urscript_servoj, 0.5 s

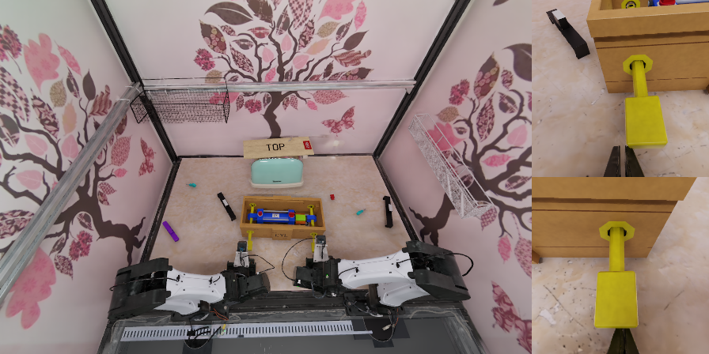R joints 79 82 34 -37 46 80, 158 -125 50, 72 -8 -69, -8 -100 4, 2. L joints -79 70 16 -16 -58 -63, 174 159 50, 87 -2 -49, -6 -100 -6, 3. Camera -128 71 888, 64 -1 -77, -2 -100 -1
servoj([1.3818, 1.4323, 0.5982, -0.6535, 0.8105, 1.3974]) # right
rq_move(249) # right
servoj([-1.3766, 1.2215, 0.2728, -0.2753, -1.0067, -1.0944]) # left
rq_move(247) # left

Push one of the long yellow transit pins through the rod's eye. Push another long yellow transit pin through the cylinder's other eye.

servoj([1.3552, 1.4039, 0.5814, -0.5809, 0.8304, 1.3473]) # right
rq_move(252) # right
servoj([-1.2984, 1.2200, 0.2655, -0.0862, -0.9419, -0.9590]) # left
rq_move(249) # left
